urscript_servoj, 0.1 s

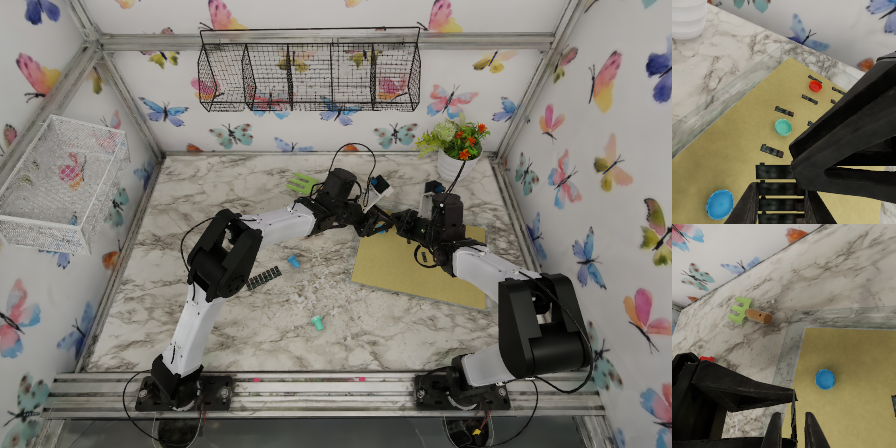R joints 9 84 40 9 -19 29, 387 -190 133, 73 43 -53, 7 -82 -57, 15. L joints -41 133 98 0 35 3, 393 -160 112, 13 -87 -47, -92 -28 26, 31. Camera -142 -29 878, 57 0 -82, 0 -100 0
servoj([0.1549, 1.4707, 0.7067, 0.1644, -0.3257, 0.5144]) # right
rq_move(215) # right
servoj([-0.7072, 2.3133, 1.7056, 0.0048, 0.6194, 0.0584]) # left
rq_move(170) # left

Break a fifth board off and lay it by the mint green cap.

servoj([0.1556, 1.4771, 0.7113, 0.1567, -0.3273, 0.5370]) # right
rq_move(218) # right
servoj([-0.7032, 2.3107, 1.7041, 0.0038, 0.6185, 0.0608]) # left
rq_move(200) # left
